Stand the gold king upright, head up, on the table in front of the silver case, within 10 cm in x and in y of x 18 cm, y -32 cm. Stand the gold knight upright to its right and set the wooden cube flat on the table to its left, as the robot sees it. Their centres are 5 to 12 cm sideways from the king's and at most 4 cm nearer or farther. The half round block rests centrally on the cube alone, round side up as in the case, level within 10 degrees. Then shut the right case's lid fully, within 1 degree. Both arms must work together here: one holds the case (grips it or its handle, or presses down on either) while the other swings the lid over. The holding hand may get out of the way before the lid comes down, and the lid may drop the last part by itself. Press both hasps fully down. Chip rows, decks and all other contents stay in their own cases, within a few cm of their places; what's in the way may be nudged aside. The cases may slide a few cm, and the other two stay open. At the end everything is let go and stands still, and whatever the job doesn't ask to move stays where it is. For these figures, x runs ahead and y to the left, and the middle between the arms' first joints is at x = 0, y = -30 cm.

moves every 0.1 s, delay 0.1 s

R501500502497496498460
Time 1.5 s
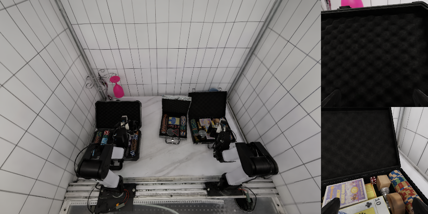C550 R602694373526521594596498474093 L441691381489522597599508510093

R502501504495492496460
R503500508490484492461
R504497513488478488482
R501496517485471486490
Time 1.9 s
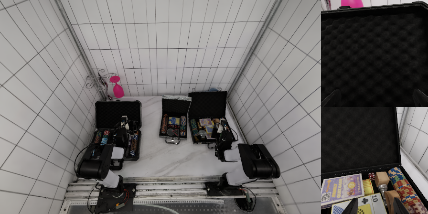C550 R603696373523526594597494478046 L441691381489522597599508510093

R497501516482467485500
R494508513479464484500
R492511510478463484500
R492512508477463485500
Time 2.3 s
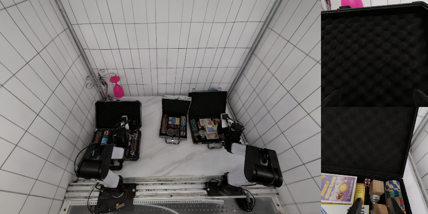C550 R608693380503538592597476507036 L441691381489522597599508510093

R493514506476464485500
R494518503475464486500
R495519500475465486500
R496519497475465486500
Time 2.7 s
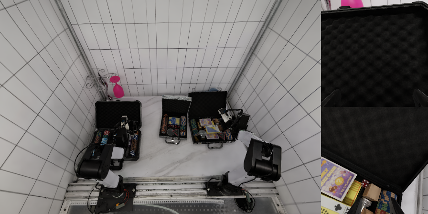C550 R610692386486554583586465537036 L441691381489522597599508510093

R496517495475466487500
R497516494475466487500
R498515492474467487500
R499514490474467487500
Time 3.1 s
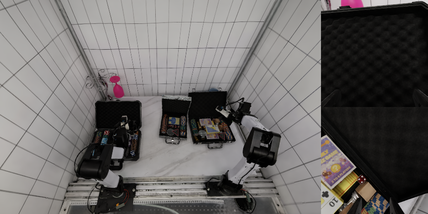C550 R613693393473574561560463571036 L441691381489522597599508510093

R500514488473468487500
R501514486473468486500
R499514485472468486500
R497514483472469487500
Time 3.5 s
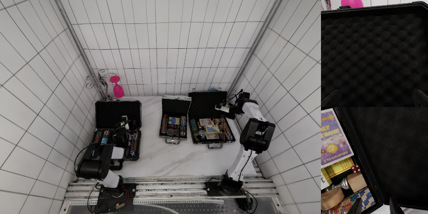C550 R617694398473588539530469590036 L441691381489522597599508510093

R498513481473472488500
R495520477474478492500
R492529473475484496500
R489532472478490499500
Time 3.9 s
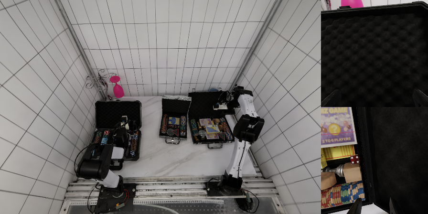C550 R618697402479596519504482598036 L441691381489522597599508510093

R488531475482494501500
R490519481488496501500
R493511484491498502500
R494509485492498502500
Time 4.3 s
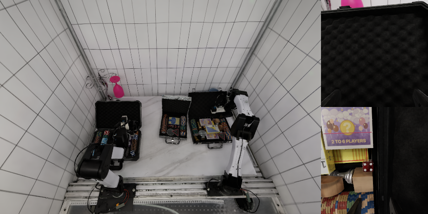C550 R616704399480598507498493600036 L441691381489522597599508510093

R494507487493499502500
R494507487493499502500
R494507487493499502500
R495506488493499502500
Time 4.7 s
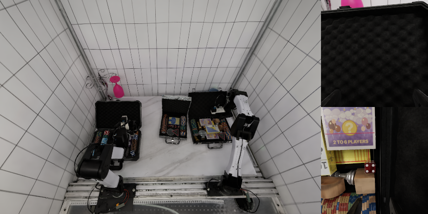C550 R616705398480598506497493600036 L441691381489522597599508510093

R495505490494499502500
R497504494496499501500
R498501498
R500498501
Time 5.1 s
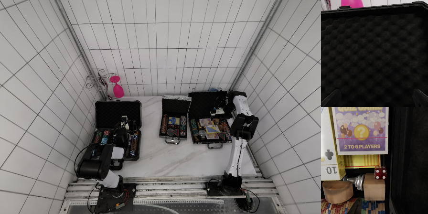C550 R615707395478598500496500600036 L441691381489522597599508510093

R501497502
R501497502
R501498503
R501498503
R501498503
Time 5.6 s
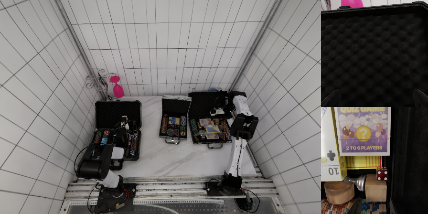C550 R614707394478598499496500600036 L441691381489522597599508510093

R501499502
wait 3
R499504499
R498507498
R498510498
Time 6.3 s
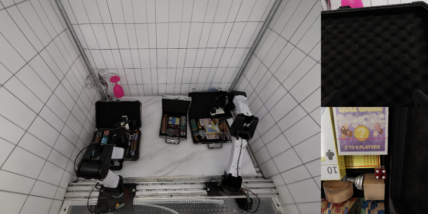C550 R614706395478598500496500600036 L441691381489522597599508510093

R497509499
R498505502503500499500
R497504502503500499500
R498500502503500499500
